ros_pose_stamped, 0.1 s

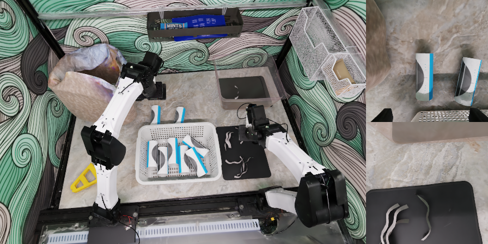R 295 -279 95, 45 -5 -89, -10 -100 0, 43. L 442 121 211, 35 -1 -94, -3 -100 0, 78. Camera -88 15 919, 49 -2 -87, -7 -100 -2
right_pose: {position: {x: 0.2953, y: -0.2792, z: 0.0950}, orientation: {x: 0.971, y: -0.048, z: 0.233, w: 0.012}}
right_gripper: {position: 0.0426}
left_pose: {position: {x: 0.4418, y: 0.1209, z: 0.2112}, orientation: {x: 0.984, y: -0.015, z: 0.176, w: 0.005}}
left_gripper: {position: 0.0778}

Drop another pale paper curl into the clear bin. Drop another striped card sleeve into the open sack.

right_pose: {position: {x: 0.3014, y: -0.2810, z: 0.0991}, orientation: {x: 0.968, y: -0.056, z: 0.246, w: 0.014}}
right_gripper: {position: 0.0423}
left_pose: {position: {x: 0.4471, y: 0.1263, z: 0.1820}, orientation: {x: 0.993, y: -0.009, z: 0.120, w: 0.009}}
left_gripper: {position: 0.0783}
